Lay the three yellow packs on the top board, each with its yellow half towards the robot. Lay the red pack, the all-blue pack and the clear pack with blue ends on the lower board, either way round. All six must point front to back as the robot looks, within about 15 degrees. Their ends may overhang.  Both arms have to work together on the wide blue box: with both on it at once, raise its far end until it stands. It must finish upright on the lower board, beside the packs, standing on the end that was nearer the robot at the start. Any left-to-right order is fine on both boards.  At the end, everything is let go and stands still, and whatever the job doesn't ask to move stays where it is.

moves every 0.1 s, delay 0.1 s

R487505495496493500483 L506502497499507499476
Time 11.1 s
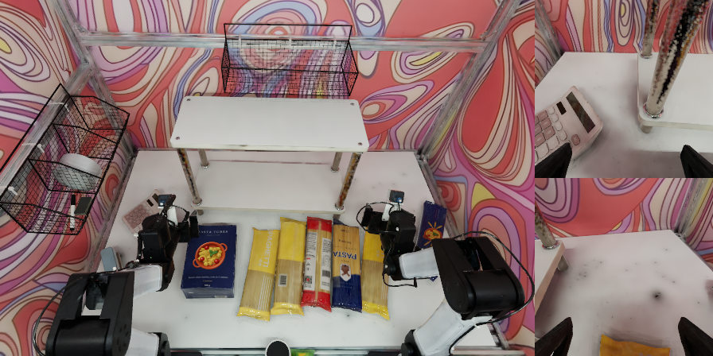C551 R591701387513533593599502485093 L435697377497540592600500503094

R474509490493487501483 L513504495498514498476
R454505482491478501474 L512504490498520498464
R437498476492472500482 L511504486498525498476
R426493473493467499473 L507505481499529499464
R422495472492465498482 L507506478500532500476
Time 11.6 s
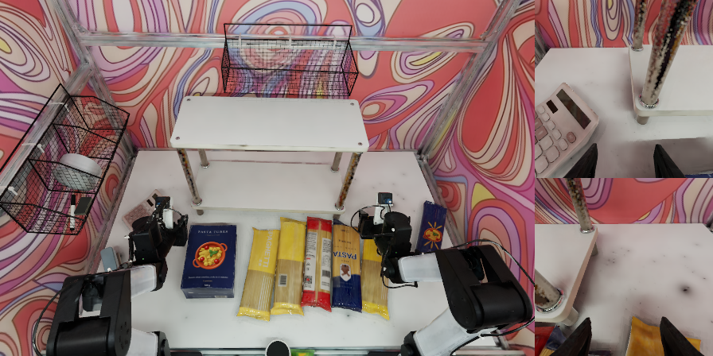C551 R574701382490540591599503510052 L433699375512543590599498488036

R421501472490464497474 L510511475500535501463
R420502474490464496483 L512517474500536501475
R419500479491464496474 L511520478501534502492
R420501480492464495483 L508517484504531503500
R421507481491464494482 L511514492506525504500
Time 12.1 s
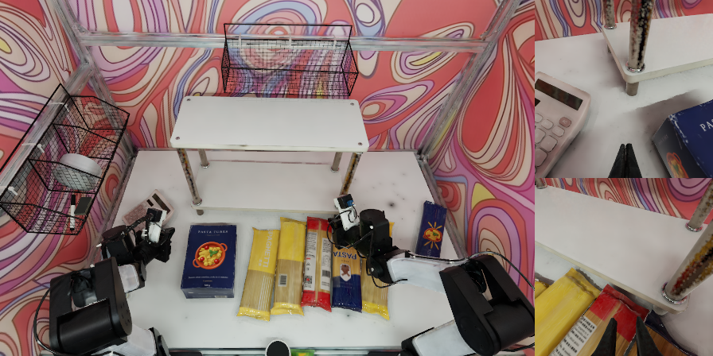C551 R543699374453549573585503553010 L430707367538546580591499458000

R422515479490464492491 L514515495506519503500
R423517478490464491500 L519515496503514501500
R425517478491464490500 L521513497503510499500
R426516481493465490500 L521508497503508498500
R428516482494466490500 L520508496502507497500
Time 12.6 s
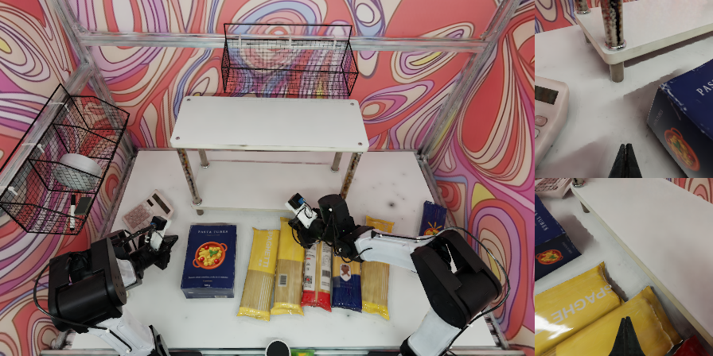C551 R515702370433559546558502582000 L433714365546547576585502447000

R431518485497471491500 L515503497501506497500
R434520489499474492500 L511499498501505497500
R448526489498481494500 L510498498501504497500
R460532488497487495500 L509498498501504497500
R477530487496492496500 L509498498501504497500
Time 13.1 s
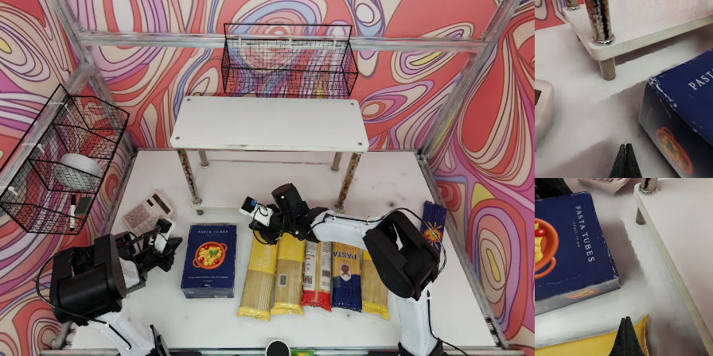C551 R486709369427565522528499596000 L435716365547546575584502446000

R485525488496495497500 L509498497501504497500
R491513492498497498500 L508499497500504497500
R494505495 L506500497500503498500
R495501496 L504501498
R496501497 L503502498
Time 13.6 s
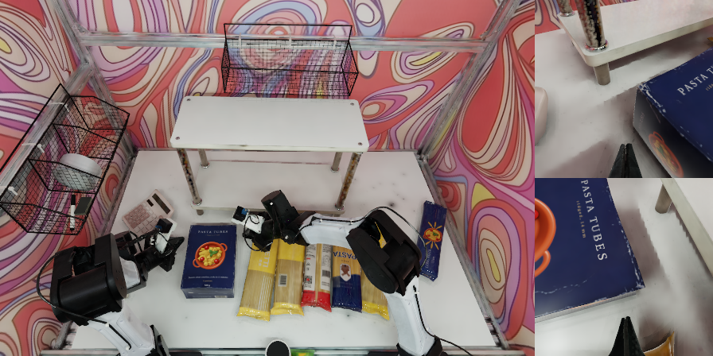C551 R483715367429568518525501597000 L437715365551544574582501443000

R496501496 L501502499
R496501497
R496502496
R498503497
R500504497
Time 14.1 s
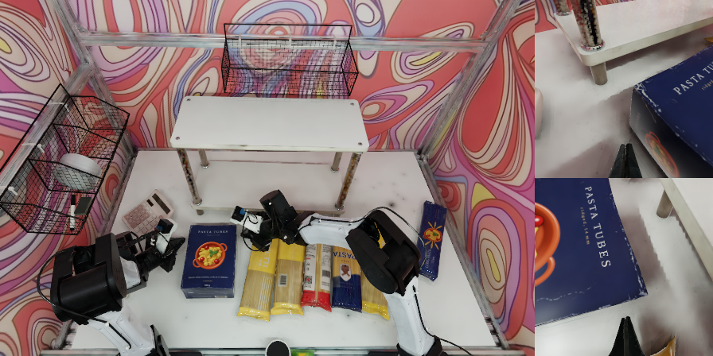C551 R482715366428567518524500597000 L437715364552544573582500442000

R501503499
hold
hold
hold
hold
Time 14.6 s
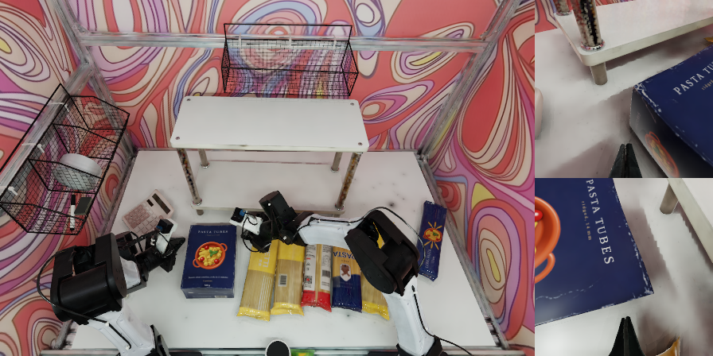C551 R482716366429568517524501597000 L437715364552544573582500442000

R495500500 L505501500
R490501499 L511502501
R487502498 L515503501
R486503497 L512503503
R486498497500500502500 L509500503501499500500
R485492497501499504500 L509498501501501498500
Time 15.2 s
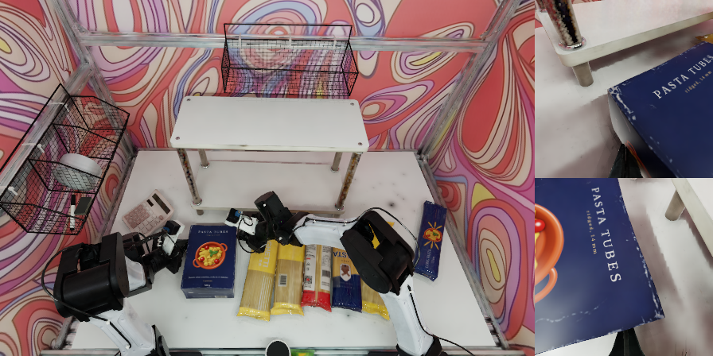C551 R479716366428568516522500598000 L442716364554545571580499440000

R480487495502498507500 L513497498501504497500
R476482493503496509500 L517497495500506496500
R473477492504496510500 L518495495501507495500
R471473492505495512500 L520494494501508495500
R469456490506494517500 L520491488496506493500
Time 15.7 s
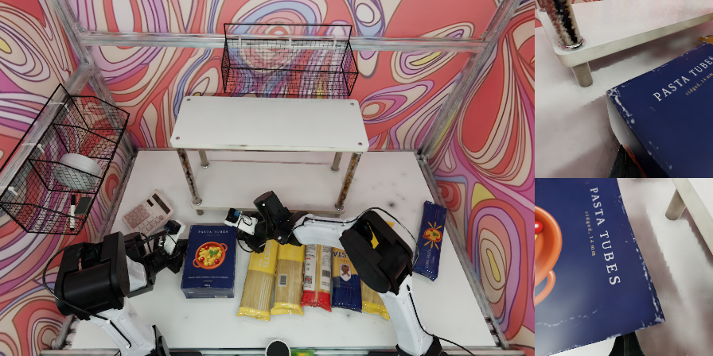C551 R479716366428568516522501597000 L443717364553545572581499441000

R468439488508493522500 L520488482491504492500
R470427485508492523500 L518474483493502493500
R473416482508491524500 L517461487497502494500
R475408485508491523500 L517451497502502495500
R476407488508491522500 L515448505505502496500
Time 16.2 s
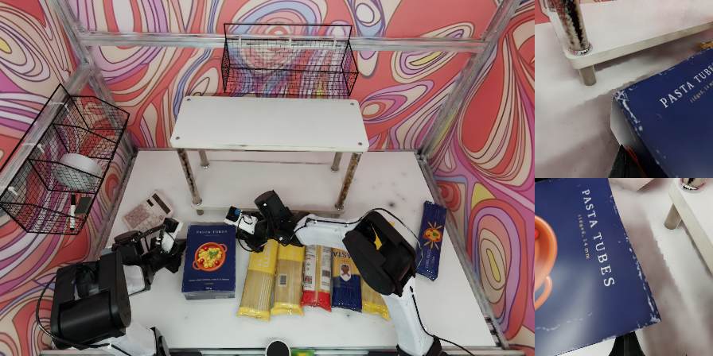C551 R477709365424563516522501598000 L442709361548548573585496447000

R478413495507492519500 L516447514505503496500
R479415501506492518500 L516446521505504497500
R480414507507493518500 L517445523506505496500
R481414509508494517500 L519445520506506496500
R482415504510496517500 L523451507505507494500
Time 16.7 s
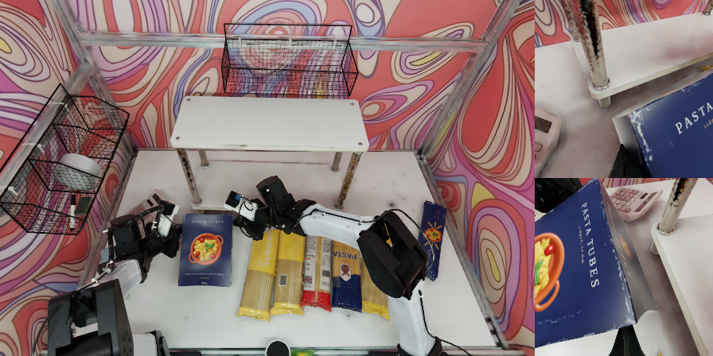C551 R477697369422560517522502597000 L441697368544549576587497451000

R482416499512498518500 L526456496503509494500
R484426479511498516500 L527464476501509493500
R487433465509498515500 L529470461500510493500
R488443450508498513500 L529476449500511492500
R488453443506498511500 L528485442498511492500
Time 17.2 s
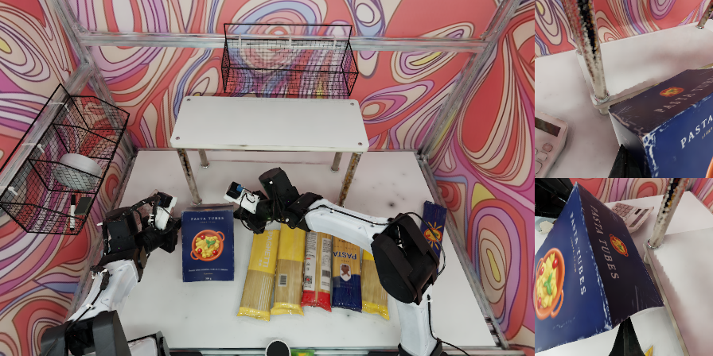C551 R478686365421558520525500597000 L443686362542548577588497453000

R487463442505498510500 L528492439497512490500
R489471442503498509500 L530497438497514489500
R489478443502497509500 L532501438497515488500
R489483444501497509500 L533504438497517488500
R490487447500497509500 L534506441497517488500
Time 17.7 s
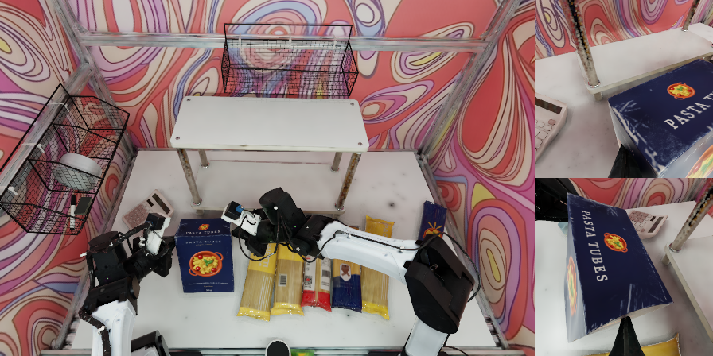C551 R479681348421556523526497597000 L443681346542546579589499453000

R490490450499497508500 L534507443497518487500
R490495451498495507500 L524507457499514491500
R491498451497493506500 L513506469501509494500
R491496462498493506500 L514503479501508495500
R492493475498495506500 L516499486502508495500
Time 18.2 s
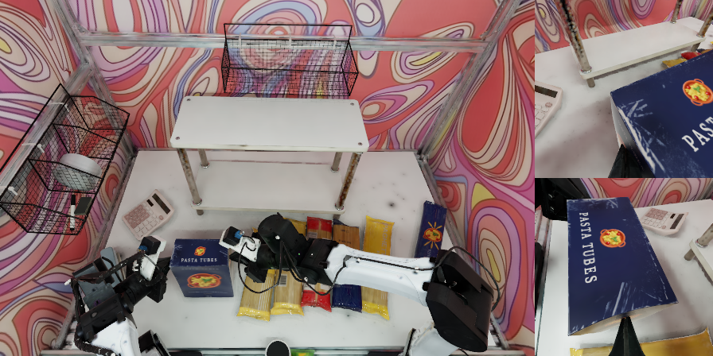C551 R478683331420557518522499598000 L443684333543546578587501451000

R493490486499497506500 L518497490502508494500
R493490488499497506500 L517497491501507493500
R493489489500497506500 L516496491501506492500
R493489489500497506500 L516496491501506492500
R494489490500497506500 L516496492500506492500
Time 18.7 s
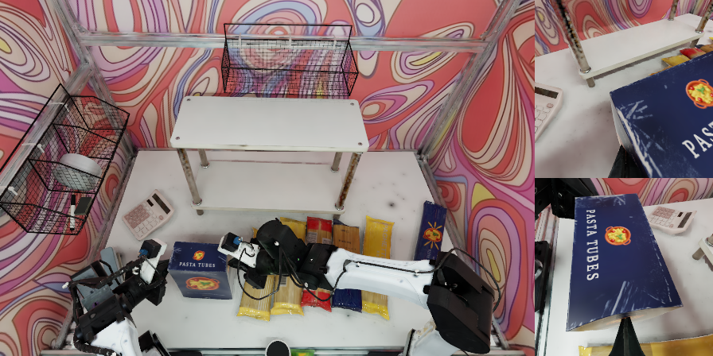C551 R478684330420557518522500598000 L443684333544546577586504449000

R494489490500497506500 L516496492500505492500
R494489490500497506500 L516496492500505492500
R495491495500499505500 L511498495500504493500
R495493500500501503500 L506500499500503494500
R497496501500501502500 L503500500500502496500
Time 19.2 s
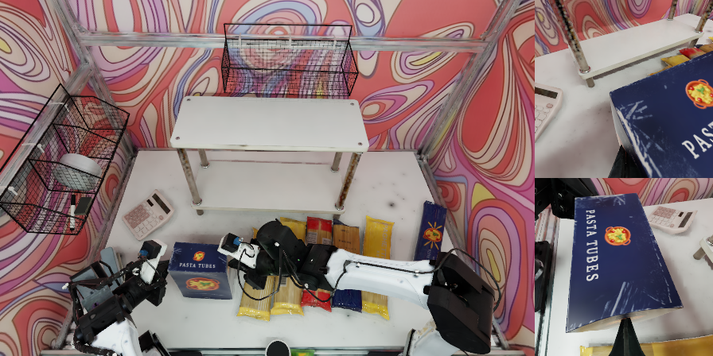C551 R478684330419557518522501598000 L443684333544546577586504449000

R500499501500502500500 L501500501500501497500
R507500501 L495500500
R513499500 L488500500
R520500500500501500514 L488495503504502498500
R525497501500501501508 L489487507510504500500
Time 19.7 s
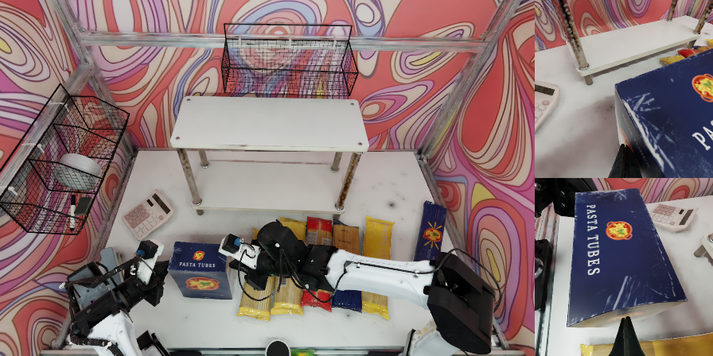C551 R480686328420558517522502598003 L441687333547546576586497449000

R522495504502500506522 L487483511514504501500
R518497507504500510515 L482486514514502500500
R508499509506497519529 L479490515512500500500
R499497509509494527520 L479491514510499501500
R492491510511492533530 L483491511509499502500
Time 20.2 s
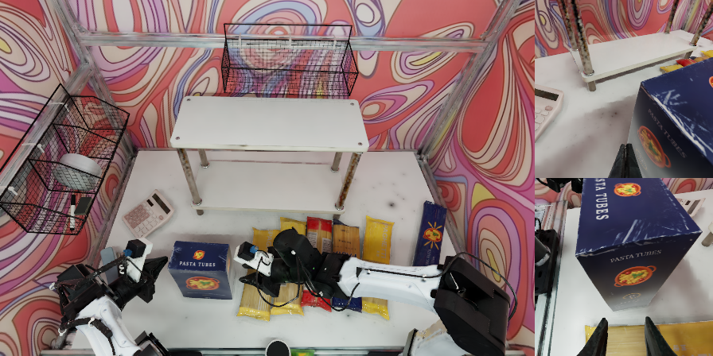C551 R486691326415551513517505598043 L437686336551536578584496446000

R489488510512491536520 L486492509507499502500
R491487508511491534530 L490492506506499503500
R494485507509492533520 L492491505505499504500
R497486508507494528522 L492492504504499504500
R500490508505496523512 L493492503503499503500
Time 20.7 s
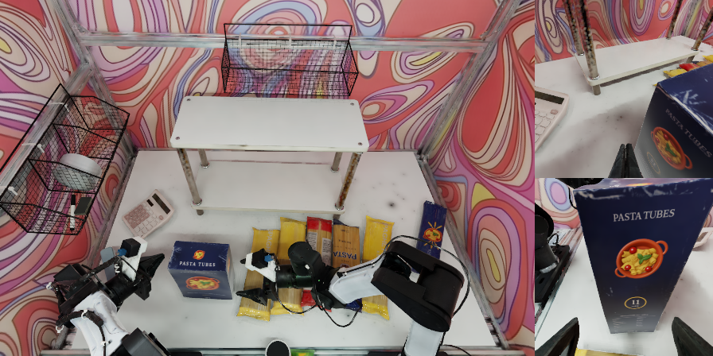C551 R483698327403525504505503600084 L435686337551533579584497446000

R502492509504499516507 L493492503503499503500
R504493509502501511500 L493492503503499503500
R504492509502502508500 L495494502502499502500
R505492509501503506500 L498497501
R505494510500504504500
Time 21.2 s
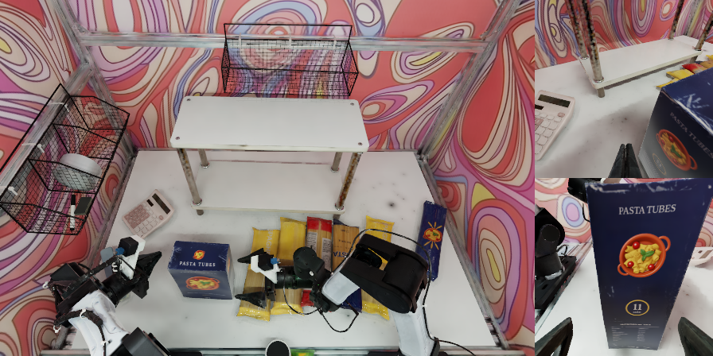C551 R482699327401510500500501600093 L433684338550533580585500447000

R505496510500504502500
R505498511500504501500
R506499511500504501500
R505499509500504501500
R503500505
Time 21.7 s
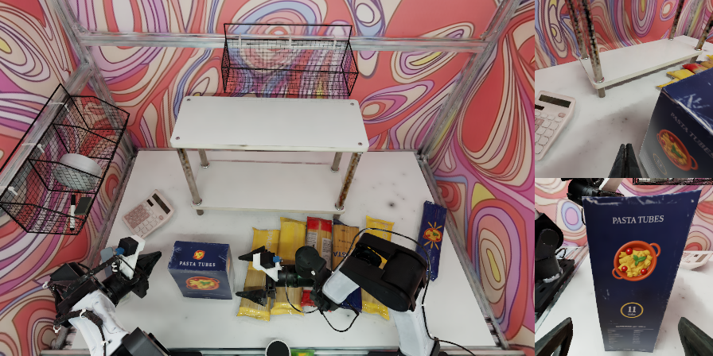C551 R483698329400508501501501600093 L433684338550532580585500447000

R501501502
R501502501
R501502501
R501502501
hold
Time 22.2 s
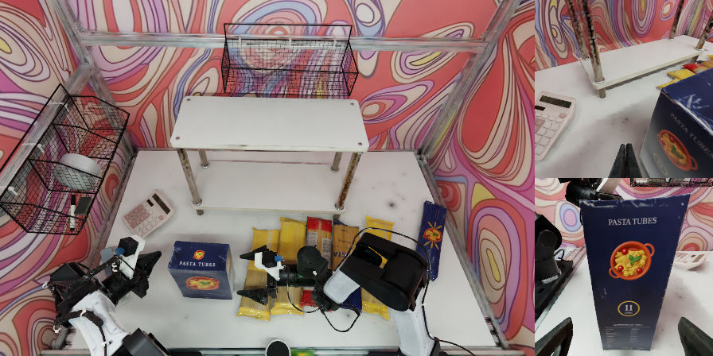C551 R483698329400507502502501600093 L433684338550532580585501447000

hold
hold
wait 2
R495502503499501499500
R491504505498503498500
R480503505499502498500
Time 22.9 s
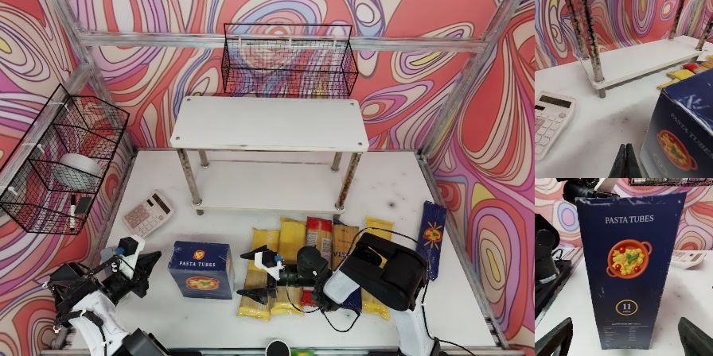C551 R483698330400508503504501600093 L433684338550532580585501447000

R471501505
R464499500
R464501497
R469502497498499499500
R474502497
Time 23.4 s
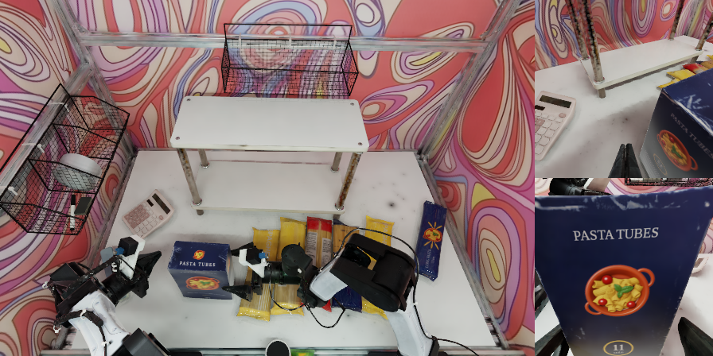C551 R473697332400507505505500600093 L433684338550532580585501447000

R480502497
R484499497499499499500
R489498497500499500460
R492499497500499500460
R494500497500499499472
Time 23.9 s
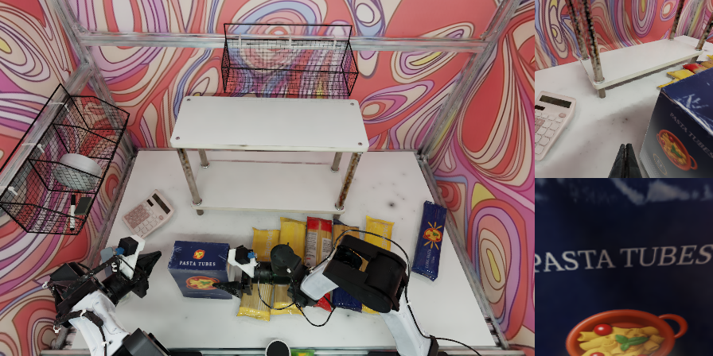C551 R467698332400507505505501600065 L433684338550532580585501447000

R495500497500499499483
R495500497500499499483
R495500497500499499483
R496485498501499501490
R498470497503499504490
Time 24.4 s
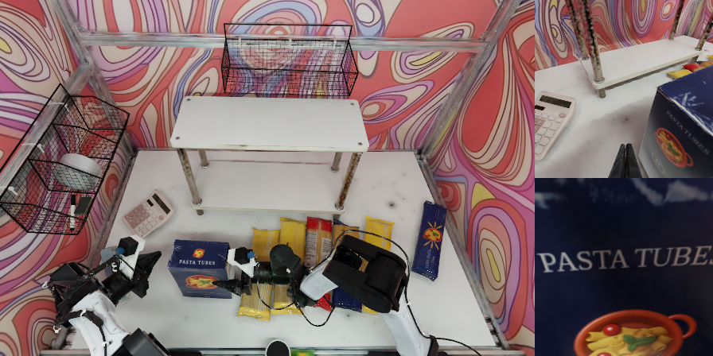C551 R467698332400507505505501600065 L433684338550532580585501447000

R504444497504499507490
R508419497506499509490
R519401502508506514490
R528385510512513520490
R542390522513527524490
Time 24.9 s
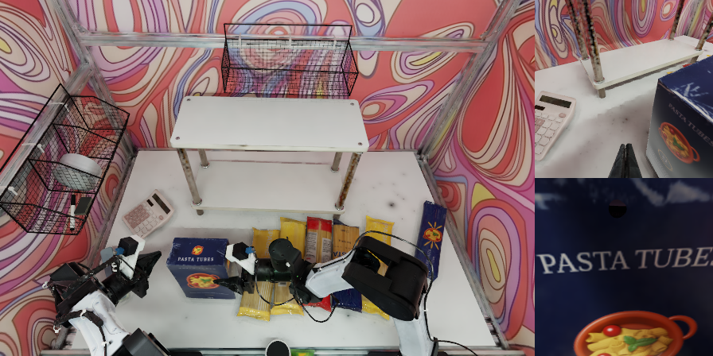C551 R470691331401515507508505600065 L433684338550532580585501447000

R553402530512538524490
R563421536509546522490
R568431539507550521490
R568436536507549520490
R568437534508548520490
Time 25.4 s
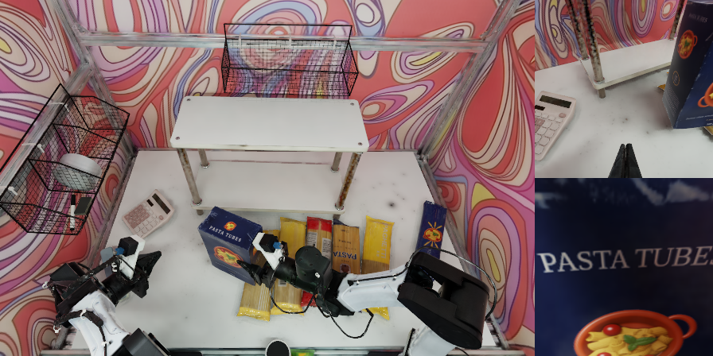C551 R489683340415515550551500586065 L433684338550532580585501447000

R568437531509547521490
R569439529510547520490
R570442526510546520490
R571446525510546519490
R568451523510543517490
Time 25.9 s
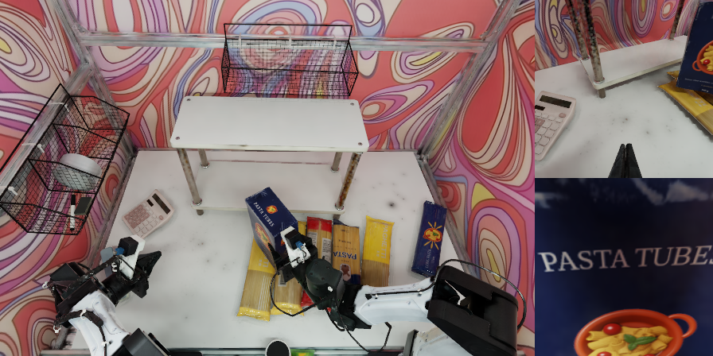C551 R513682350458516589590492544065 L433684338550532580585501447000

R565458521509540515490
R557462518509534514490
R550464516509530514490
R539463514509523515490
R529464511509518515490
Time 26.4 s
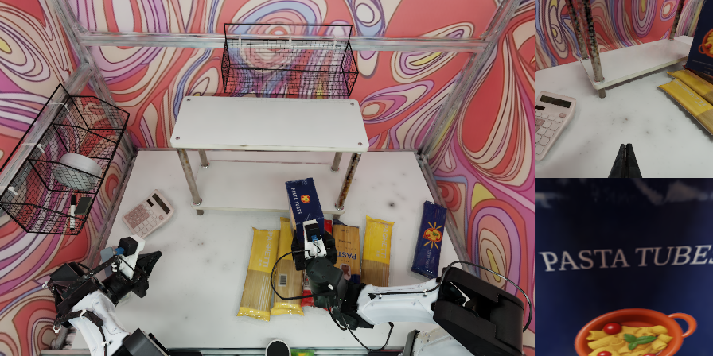C551 R531681356493514599599487509065 L433684338550532580585501447000

R519464508509512515490
R512463506509509516490
R509463505509507516490
R508462505510506516490
R507461505510506516490
